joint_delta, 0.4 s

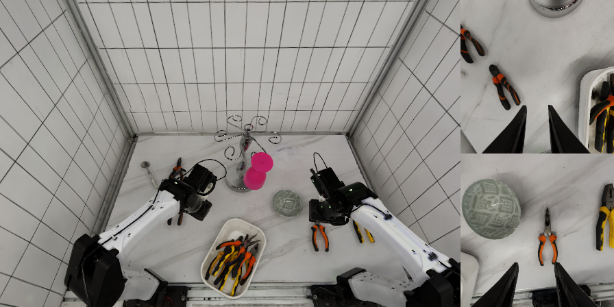R joints 20 68 56 -65 7 28, 221 -246 130, 25 -4 -97, -14 -99 1, 50. L joints -31 77 60 -56 -7 1, 255 172 129, 31 -6 -95, -52 -85 -12, 30. Camera -132 57 884, 65 0 -76, -1 -100 -1

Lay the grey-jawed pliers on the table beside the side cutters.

R500500500500500500501 L381472481453513452504
